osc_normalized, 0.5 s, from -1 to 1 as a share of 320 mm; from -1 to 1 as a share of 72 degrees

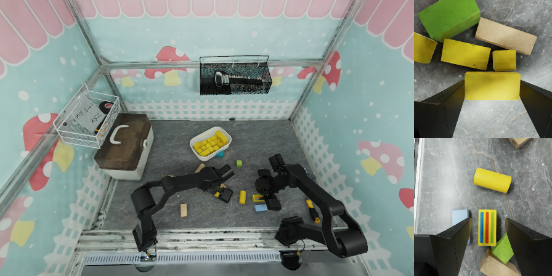R 173 -215 73, -1 37 -93, 100 3 0, 42. L 205 6 40, 18 -10 -98, -50 -87 0, 56. Camera -124 53 887, 62 -2 -78, -2 -100 1

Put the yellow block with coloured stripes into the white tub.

[0.000, 0.000, 0.001, 0.000, 0.000, 0.000, 0.01, 0.033, 0.009, 0.119, 0.002, -0.008, -0.006, -0.07]
